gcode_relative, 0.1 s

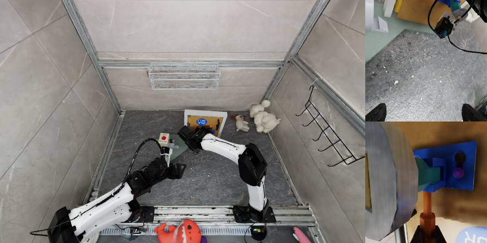R 403 -100 214, 77 -59 -23, 62 79 4, 14. L 195 87 164, 56 -60 -57, -31 -79 53, 83. Camera -120 63 901, 64 0 -77, 0 -100 0

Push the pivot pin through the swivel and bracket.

T1 G91 G1 X-0.1 Y0.5 Z-2.4 A0.0 B0.0 C0.0 S0.0
T2 G91 G1 X0.0 Y0.0 Z0.0 A0.0 B0.0 C0.0 S83.5
